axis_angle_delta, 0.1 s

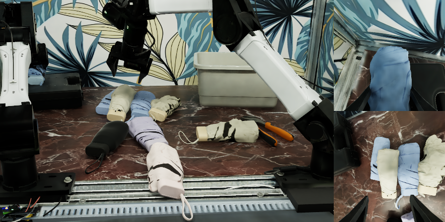R 409 109 132, 49 17 -86, -12 -96 -25, 72. L 646 436 100, 65 6 -76, 17 -98 8, 57. Camera -663 61 416, 94 -6 -35, -6 -100 0

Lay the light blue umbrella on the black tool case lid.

right position: 0.3 0.6 -1.3; rotation: -0.01 -0.28 -0.96 3.1; gripper: 7.2
left position: 0.3 0.0 -0.1; rotation: -0.60 -0.43 0.68 0.7; gripper: 1.6
